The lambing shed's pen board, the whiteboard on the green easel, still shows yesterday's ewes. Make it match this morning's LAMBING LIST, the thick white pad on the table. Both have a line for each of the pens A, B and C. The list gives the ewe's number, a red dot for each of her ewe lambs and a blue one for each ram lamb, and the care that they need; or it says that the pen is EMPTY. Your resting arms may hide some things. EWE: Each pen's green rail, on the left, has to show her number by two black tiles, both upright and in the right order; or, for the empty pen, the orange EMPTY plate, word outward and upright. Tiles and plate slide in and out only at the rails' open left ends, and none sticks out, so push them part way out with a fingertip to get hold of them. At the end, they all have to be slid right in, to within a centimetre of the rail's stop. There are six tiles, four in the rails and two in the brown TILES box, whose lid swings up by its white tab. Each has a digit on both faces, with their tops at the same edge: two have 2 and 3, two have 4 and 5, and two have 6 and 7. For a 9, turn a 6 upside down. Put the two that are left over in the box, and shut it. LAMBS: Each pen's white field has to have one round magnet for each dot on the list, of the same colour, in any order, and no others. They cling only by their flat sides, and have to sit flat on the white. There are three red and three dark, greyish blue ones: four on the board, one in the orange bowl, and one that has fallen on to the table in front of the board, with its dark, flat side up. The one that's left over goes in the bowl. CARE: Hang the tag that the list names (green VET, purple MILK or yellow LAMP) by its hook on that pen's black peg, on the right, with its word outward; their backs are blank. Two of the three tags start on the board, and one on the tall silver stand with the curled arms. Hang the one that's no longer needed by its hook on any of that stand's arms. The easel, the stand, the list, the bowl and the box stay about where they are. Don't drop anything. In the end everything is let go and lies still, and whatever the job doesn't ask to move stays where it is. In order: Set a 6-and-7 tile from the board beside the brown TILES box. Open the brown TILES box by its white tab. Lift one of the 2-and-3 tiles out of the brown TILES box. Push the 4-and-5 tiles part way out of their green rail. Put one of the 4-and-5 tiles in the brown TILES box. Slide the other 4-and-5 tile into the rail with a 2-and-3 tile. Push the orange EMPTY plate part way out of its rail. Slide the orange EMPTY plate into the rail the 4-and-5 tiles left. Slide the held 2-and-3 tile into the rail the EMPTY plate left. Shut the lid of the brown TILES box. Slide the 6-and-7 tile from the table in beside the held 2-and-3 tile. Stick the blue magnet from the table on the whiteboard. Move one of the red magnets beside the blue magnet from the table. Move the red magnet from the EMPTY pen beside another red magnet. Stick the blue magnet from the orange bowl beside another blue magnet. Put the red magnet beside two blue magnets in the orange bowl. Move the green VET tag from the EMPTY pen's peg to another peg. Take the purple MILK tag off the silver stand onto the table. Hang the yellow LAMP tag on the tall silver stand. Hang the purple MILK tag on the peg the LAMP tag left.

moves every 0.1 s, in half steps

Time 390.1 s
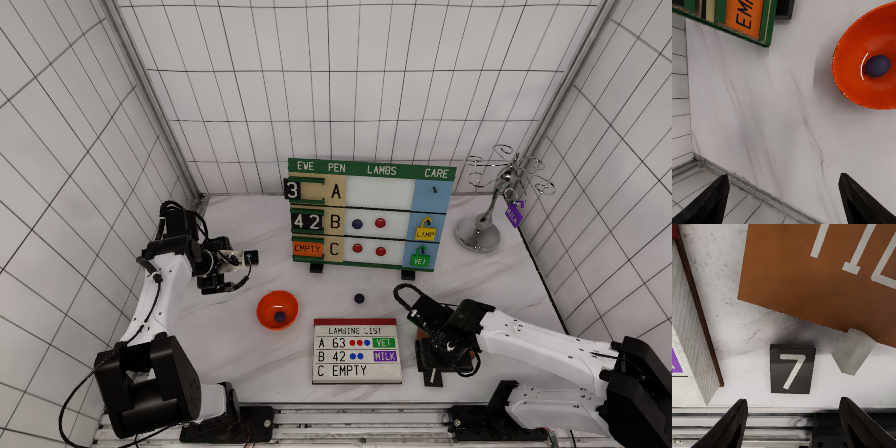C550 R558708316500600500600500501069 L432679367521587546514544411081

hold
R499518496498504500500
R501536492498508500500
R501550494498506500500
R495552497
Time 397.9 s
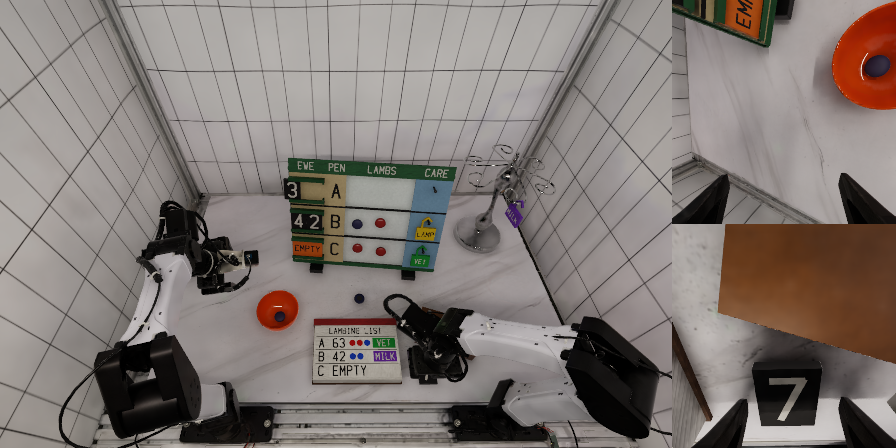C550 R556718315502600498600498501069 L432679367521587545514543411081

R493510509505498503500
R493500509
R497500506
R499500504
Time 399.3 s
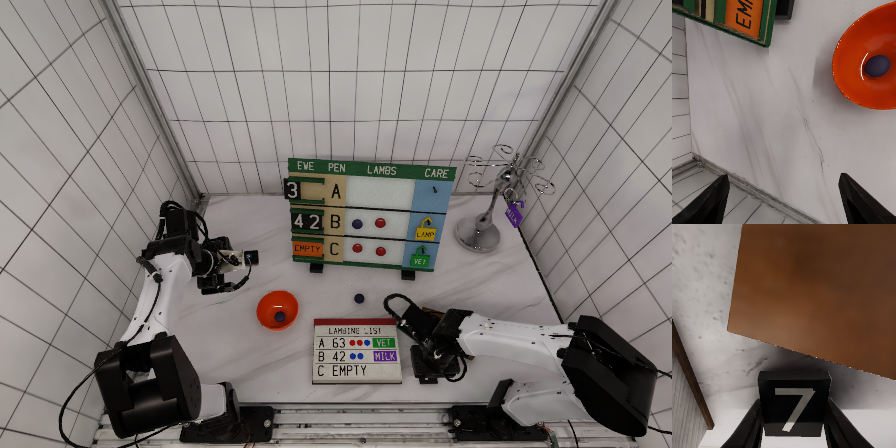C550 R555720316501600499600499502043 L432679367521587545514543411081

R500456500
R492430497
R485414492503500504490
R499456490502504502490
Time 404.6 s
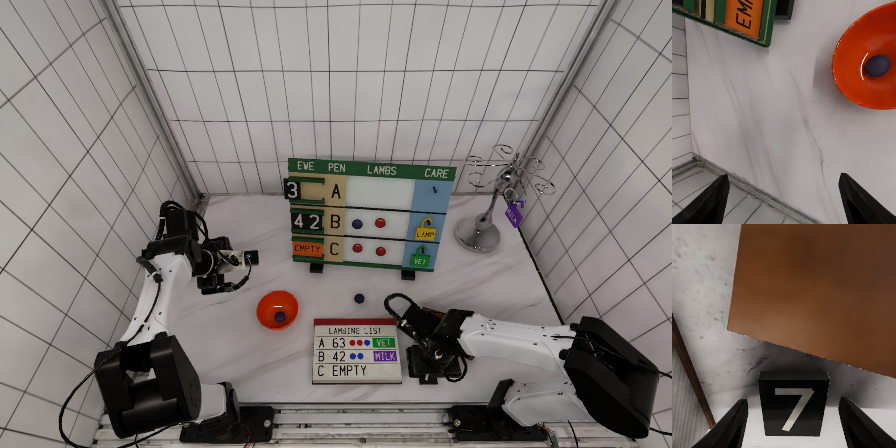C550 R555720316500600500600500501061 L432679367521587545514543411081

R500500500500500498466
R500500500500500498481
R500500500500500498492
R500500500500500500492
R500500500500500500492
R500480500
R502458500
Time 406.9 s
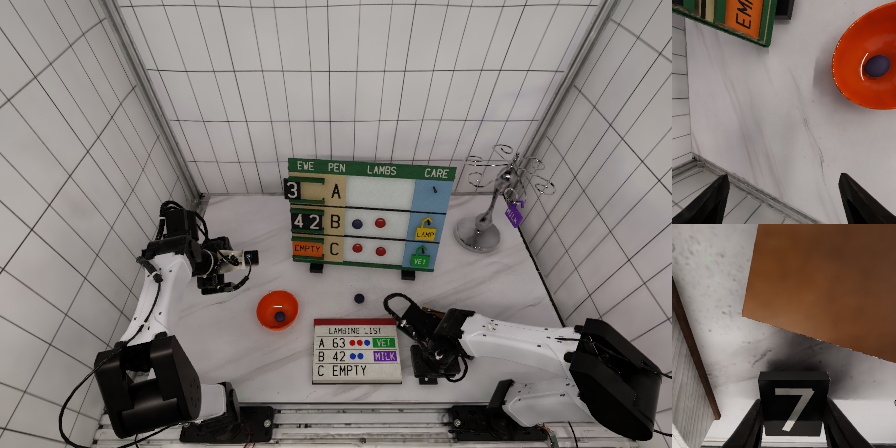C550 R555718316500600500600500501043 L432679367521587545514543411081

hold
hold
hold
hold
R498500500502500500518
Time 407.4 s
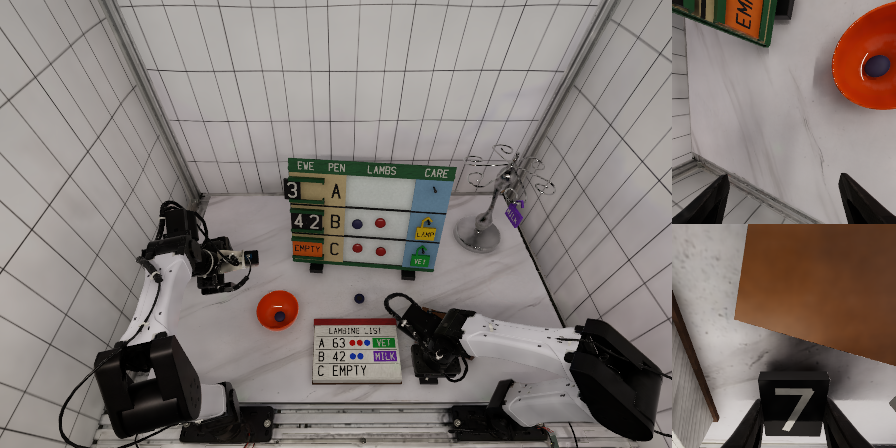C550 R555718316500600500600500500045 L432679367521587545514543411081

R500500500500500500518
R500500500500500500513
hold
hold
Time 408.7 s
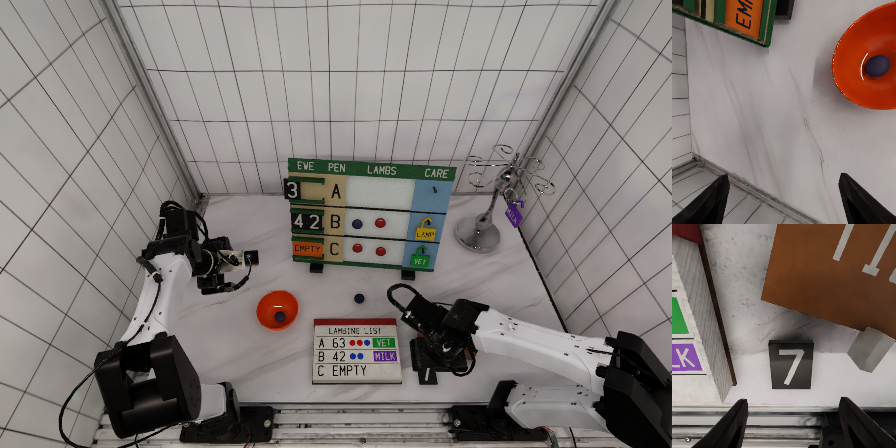C550 R555708316500600501600500500069 L432679367521587545514543411081

R499506496
R498504498
R498504498
R498504498
hold
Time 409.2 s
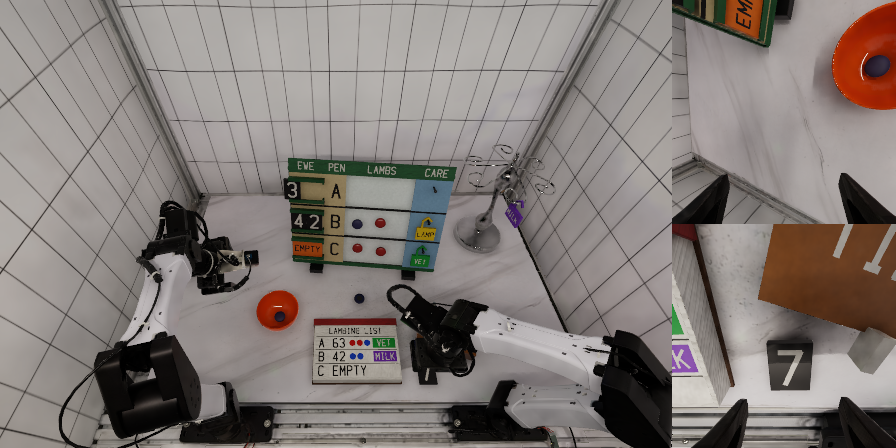C550 R556708316500600500600500500069 L432679367521587545514543411081

hold
hold
hold
hold
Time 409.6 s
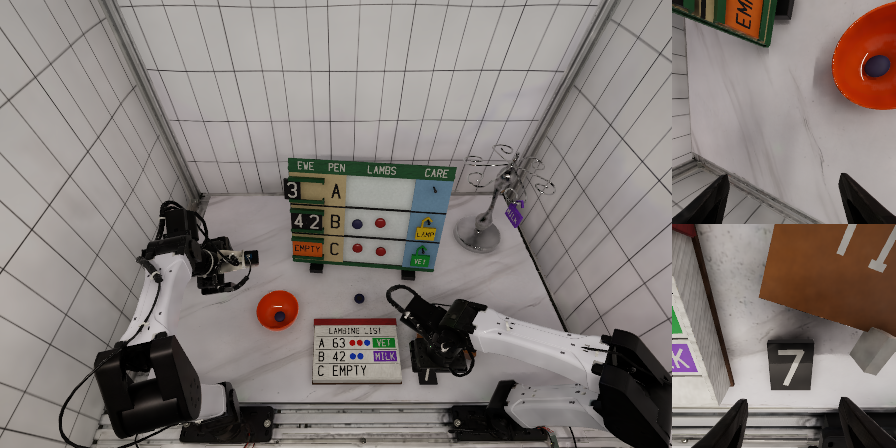C550 R555708316500600500600500501069 L432679367521587545514543411081

R498518502
R498536502
R500550502500498498500
R498552502
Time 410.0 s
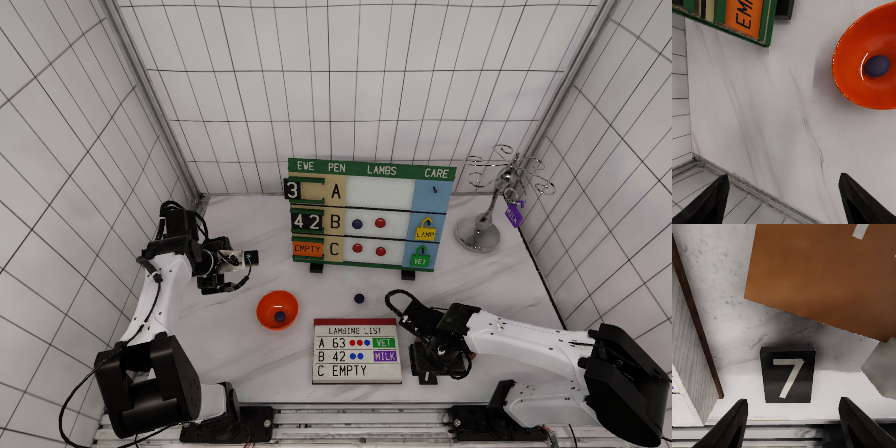C550 R556713315502600498600498501069 L432679367521587545514543411081

R493542507
R491536509505500505500
R491520509505500505500
R493510507
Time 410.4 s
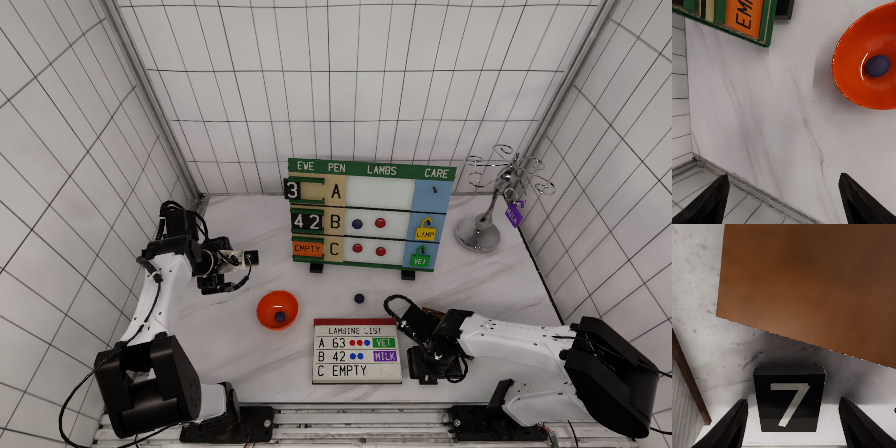C550 R556719315502600498600498502069 L432679367521587545514543411081

R495502507
R499502504
hold
hold
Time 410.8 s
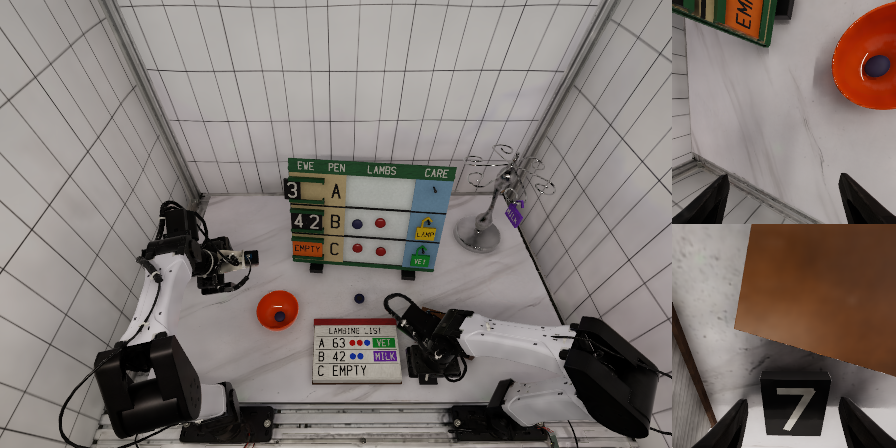C550 R555719316500600500600500502069 L432679367521587545514543411081

hold
hold
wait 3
R500500500500500500466
R500500500500500500466
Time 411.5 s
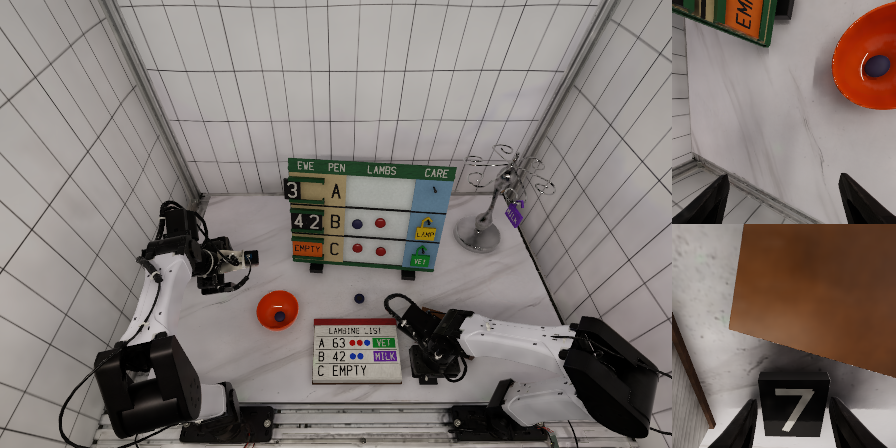C550 R555720316500600500600500502049 L432679367521587545514543411081

R500500500500500500481
R500500500500500500492
R500500500500500500492
R500500500500500500492
R500478500
R500456498
R494430497
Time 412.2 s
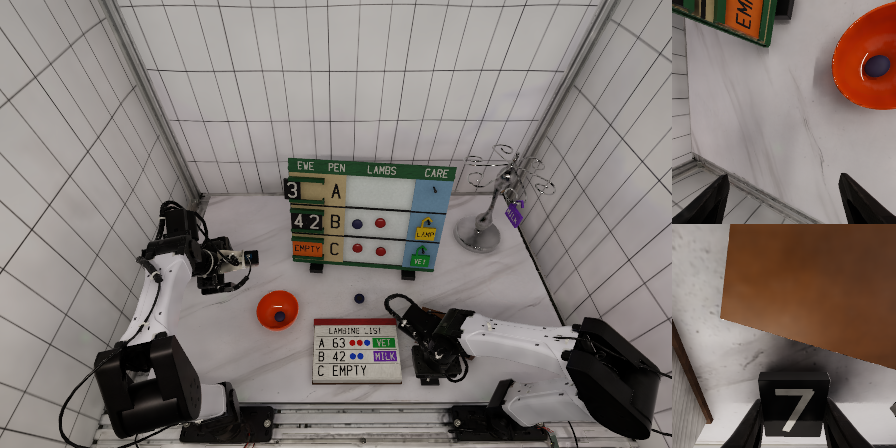C550 R556718316501600499600499502043 L432679367521587545514543411081

R482408498503500504490
R492446501502502502490
R510494497502504498490
R517530494499506494490
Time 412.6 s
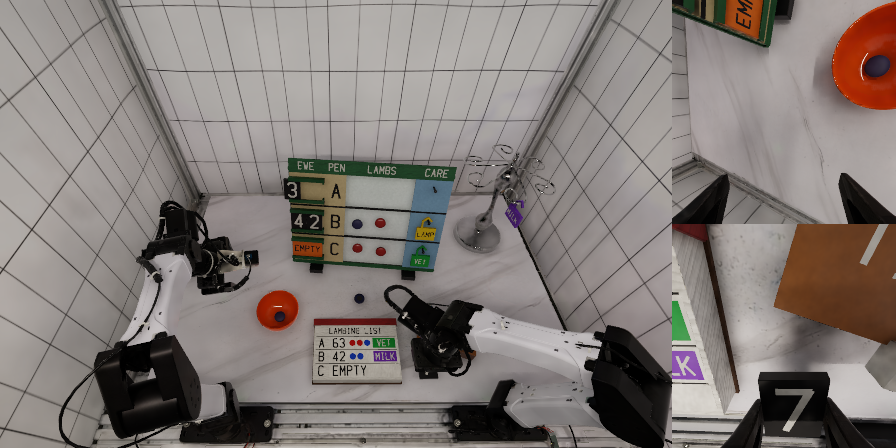C550 R554710317498600501600502502043 L432679367521587545514543411081

R511540494
R501536504
R493532511505504503490
R492520513506502503490
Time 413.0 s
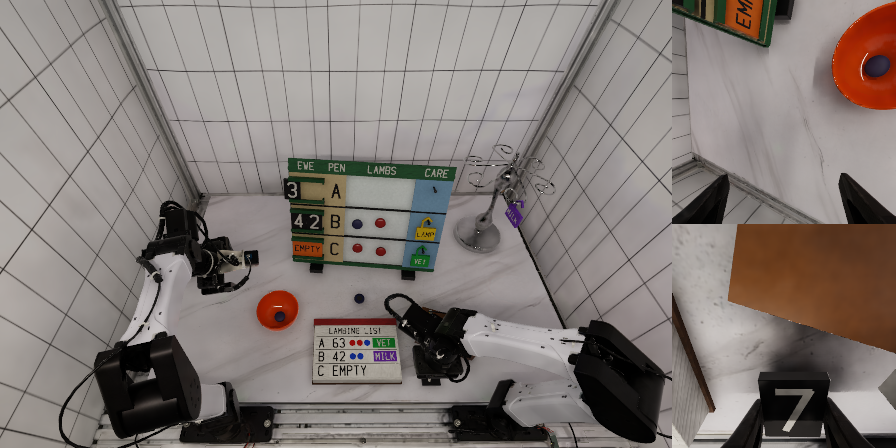C550 R556717315502600498600498502043 L432679367521587545514543411081

R491508511506502503490
R491500511506502503490
R495498509
R497498506
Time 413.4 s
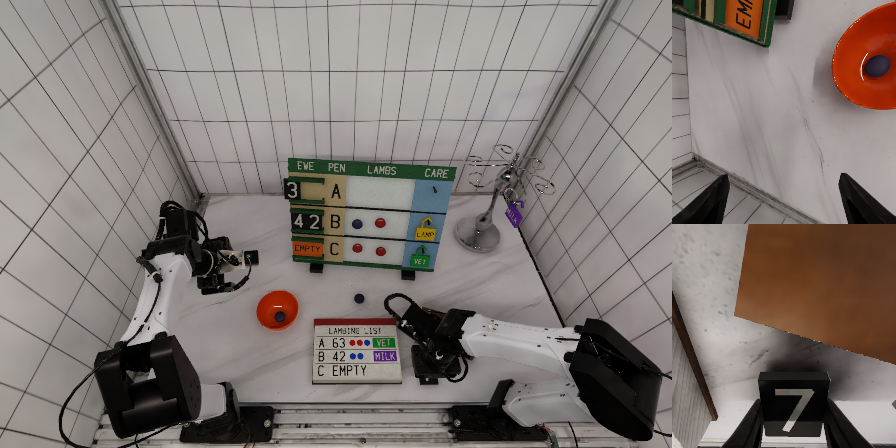C550 R555718316500600499600500502043 L432679367521587545514543411081

R499498504
R501498504
hold
hold
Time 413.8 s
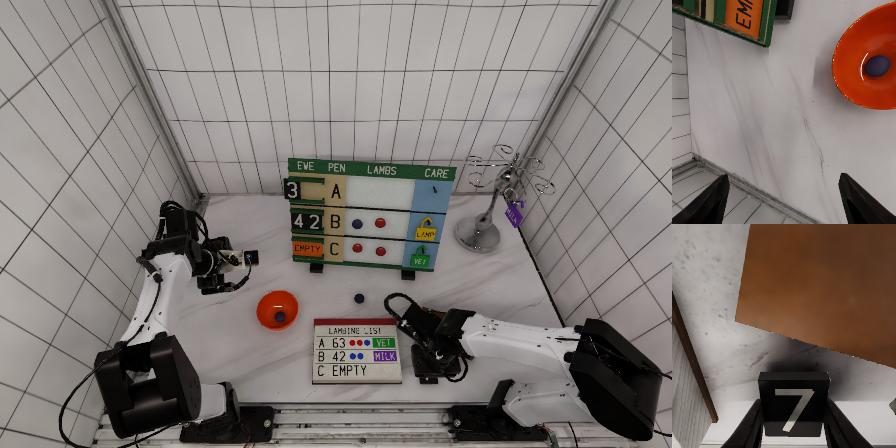C550 R555718316500600500600500501043 L432679367521587545514543411081

hold
hold
hold
R498498500500500500518
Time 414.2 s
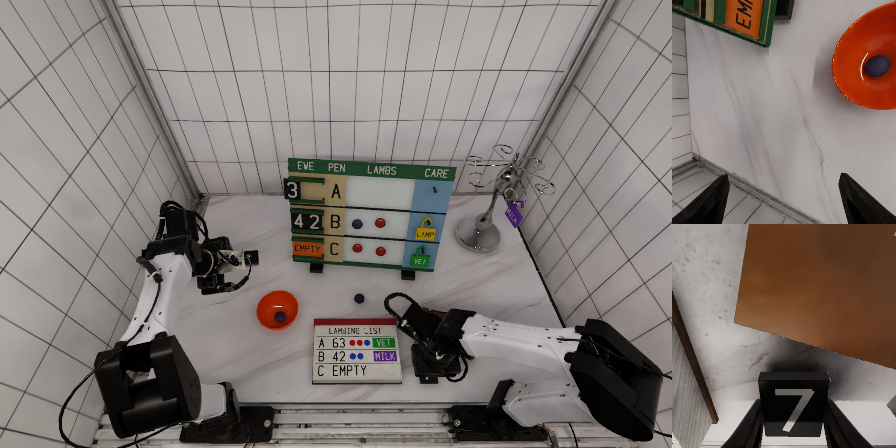C550 R555718316501600501600499500045 L432679367521587545514543411081

R498500500500500500518
R498500500500500500513
hold
hold
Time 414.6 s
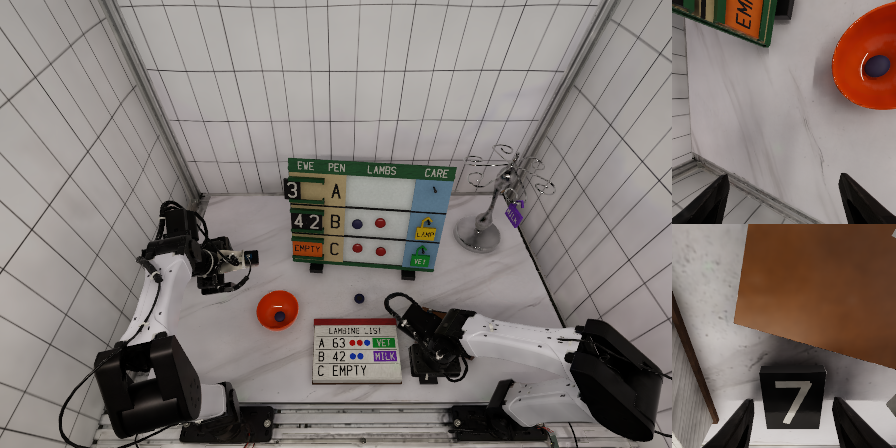C550 R555718316500600501600500500059 L432679367521587545514543411081

hold
R500472500
R500446498
R500418498498500500510
R501406496498500500510
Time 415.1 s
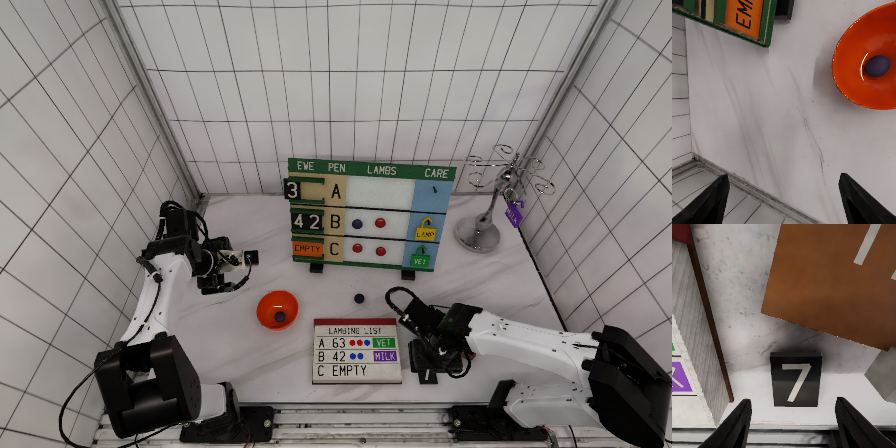C550 R554710318498600503600502500066 L432679367521587545514543411081

R509452489494500497506
R514502484491500493500
R516522484491500493500
R510520486493500495500
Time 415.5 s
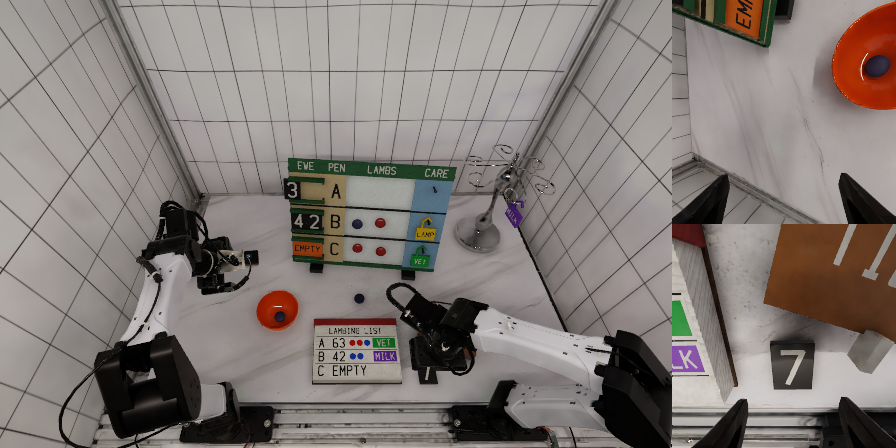C550 R555707317500600502600500500069 L432679367521587545514543411081

R503508494
R499504496
R499504496
R499504496
R499504496
R501504496
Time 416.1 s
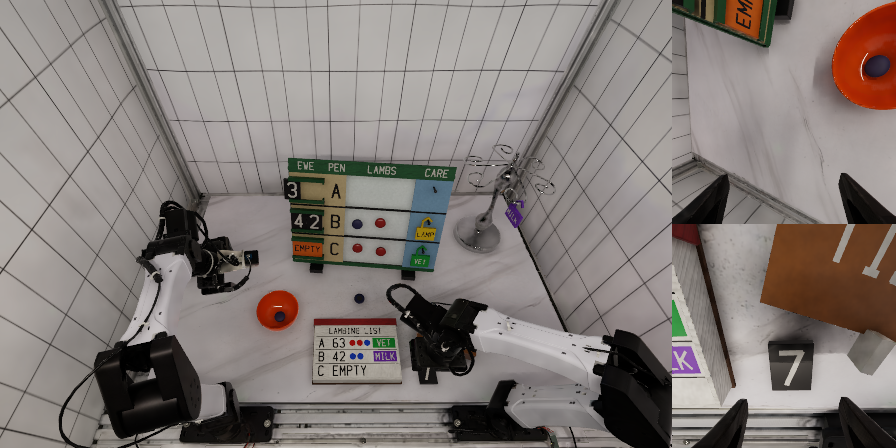C550 R555708317500600501600500500069 L432679367521587545514543411081

R501504496
hold
hold
hold
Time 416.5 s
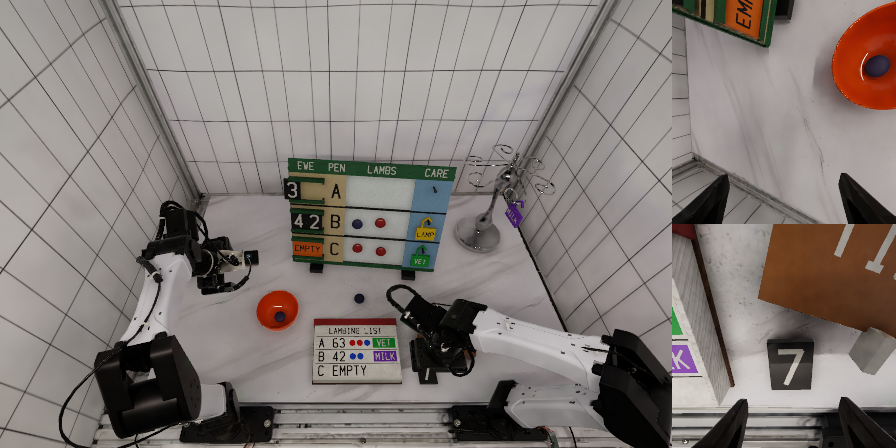C550 R555708316500600500600500500069 L432679367521587545514543411081

hold
R500518502500498500500
R501538504498496500500
R501550504
R495550507
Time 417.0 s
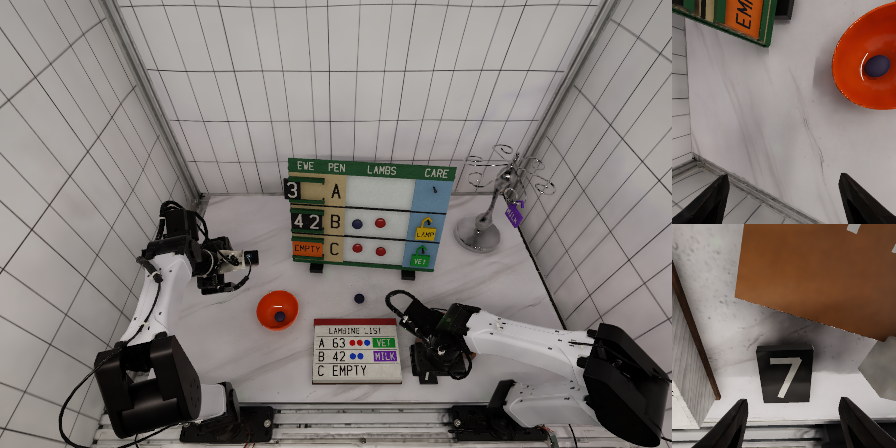C550 R557713315502600498600498500069 L432679367521587545514543411081

R489540512505496505500
R487532512505496505500
R487518512505496505500
R489508512505496505500
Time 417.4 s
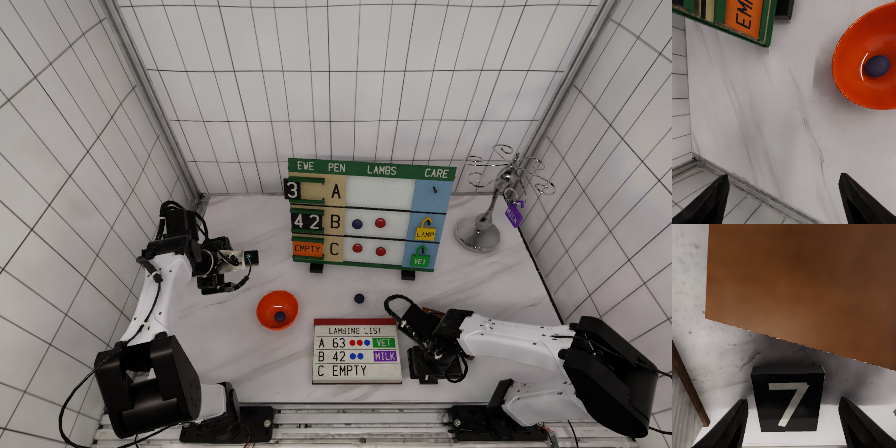C550 R556720315502600498600498501069 L432679367521587545514543411081

R493502509505496503500
R497500506
R499498504
hold
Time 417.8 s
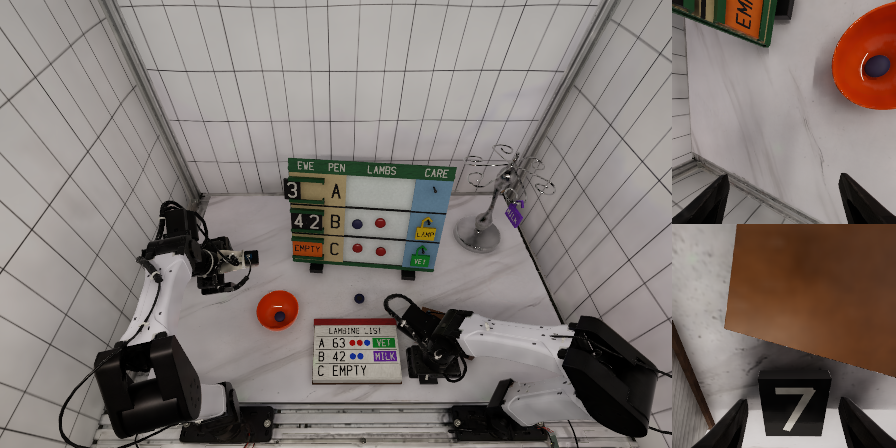C550 R555720316500600499600500501069 L432679367521587545514543411081

hold
R500498502500498500466
R500498502500500500466
R500498502500500500481
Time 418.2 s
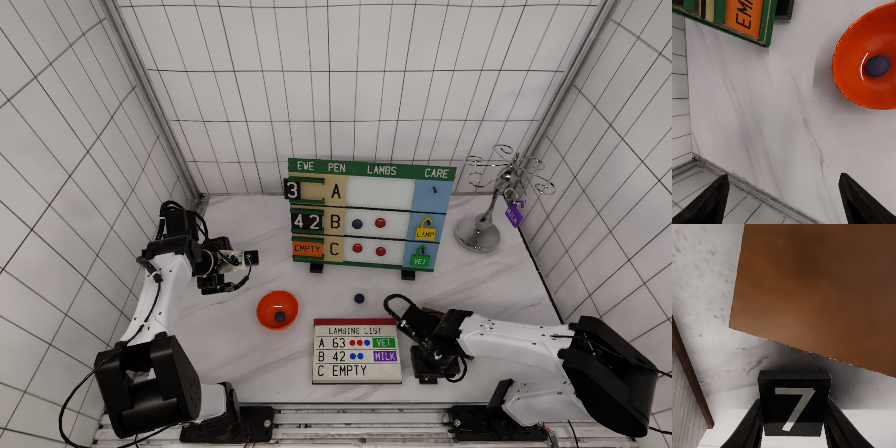C550 R555720316500600499600500503043 L432679367521587545514543411081

R500498502500500500492
R500498502500500500492
R500498502500500500492
R500478502
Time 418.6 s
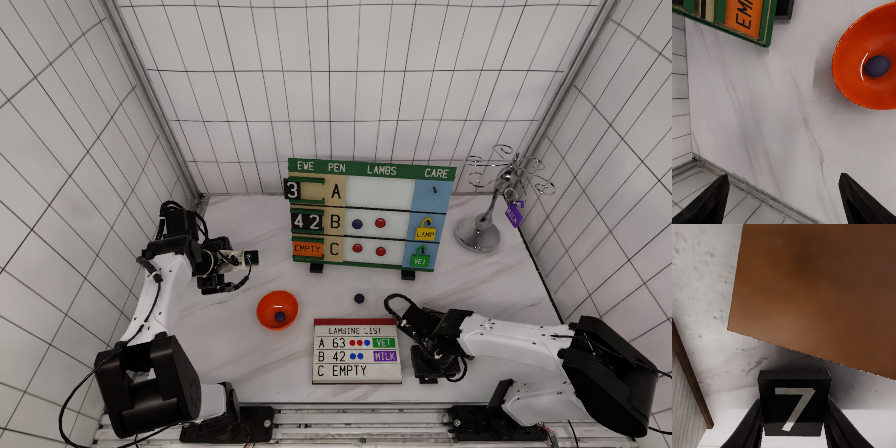C550 R556720316501600499600500503043 L432679367521587545514543411081

R500456500
R491430495502502502490
R483414490
R497456490
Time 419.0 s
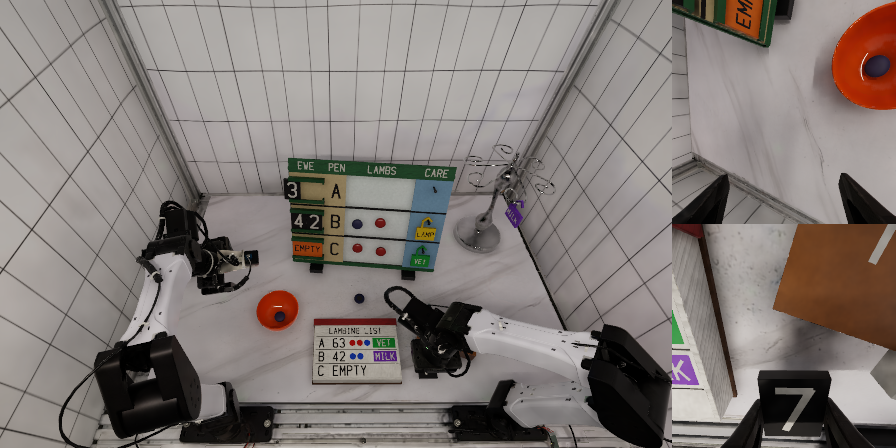C550 R553710317498600501600502504043 L432679367521587545514543411081

R513504492497506494490
R521538491497508492490
R517550494497506494490
R506546499
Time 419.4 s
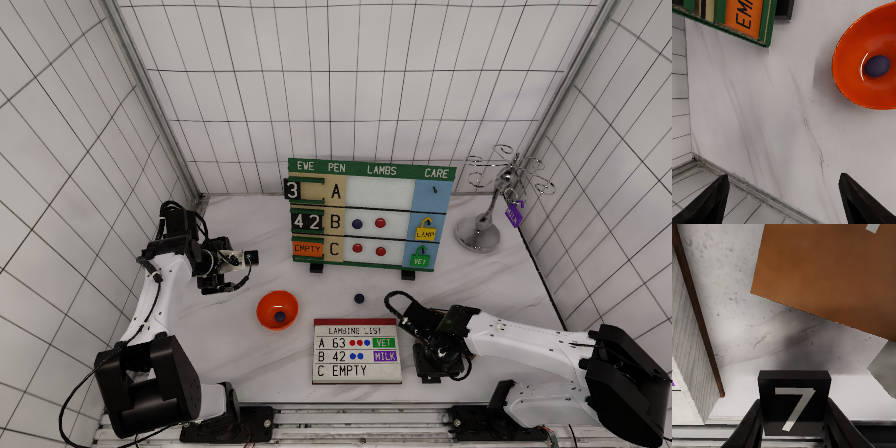C550 R556713315501600499600499503043 L432679367521587545514543411081

R497540506
R493526509505504503490
R493514509504504501490
R497506506
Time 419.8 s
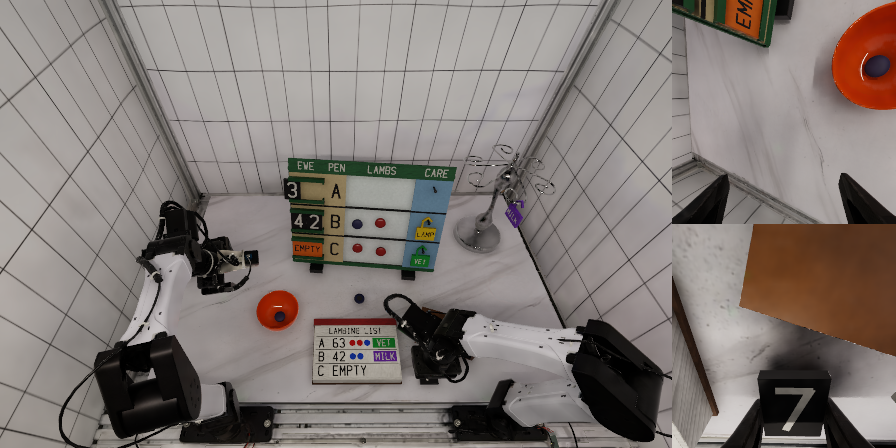C550 R555718315500600499600500502043 L432679367521587545514543411081

R499506504
R500504502
R502504502
R502504502
